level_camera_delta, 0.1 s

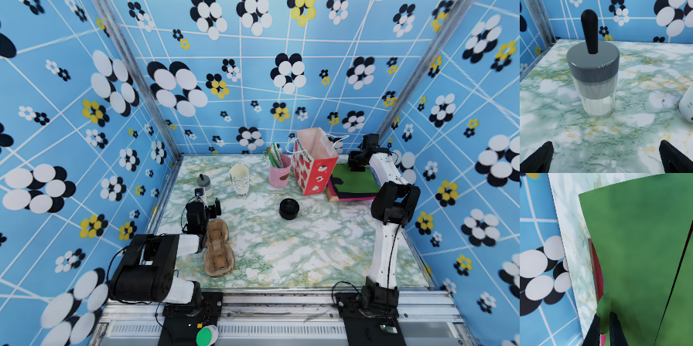R 476 716 650, 1 84 54, -4 54 -84, 8. L -248 719 426, -12 40 91, 99 2 12, 93. Camera 797, 0 77 64, 100 0 0

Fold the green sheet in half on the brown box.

R500448497511500499498 L500500500
